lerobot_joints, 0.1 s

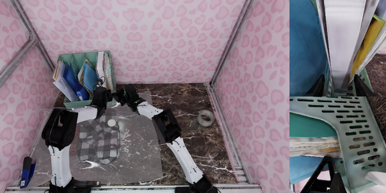R joints 34 150 120 12 -22 84, 552 144 104, 52 80 -29, -17 -23 -96, 0. L joints -16 121 74 24 -22 -11, 575 202 112, 92 11 -37, 14 -99 4, 52. Camera -125 -60 889, 64 0 -77, -1 -100 -1
{"right_j1.pos": 34.0, "right_j2.pos": 149.6, "right_j3.pos": 119.8, "right_j4.pos": 12.1, "right_j5.pos": -21.9, "right_j6.pos": 83.8, "right_grip.pos": 0, "left_j1.pos": -15.8, "left_j2.pos": 121.1, "left_j3.pos": 74.1, "left_j4.pos": 24.4, "left_j5.pos": -21.7, "left_j6.pos": -10.6, "left_grip.pos": 55}

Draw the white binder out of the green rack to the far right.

{"right_j1.pos": 33.9, "right_j2.pos": 151.0, "right_j3.pos": 119.4, "right_j4.pos": 14.1, "right_j5.pos": -20.6, "right_j6.pos": 84.2, "right_grip.pos": 0, "left_j1.pos": -14.8, "left_j2.pos": 124.0, "left_j3.pos": 78.8, "left_j4.pos": 22.6, "left_j5.pos": -19.8, "left_j6.pos": -9.8, "left_grip.pos": 53}
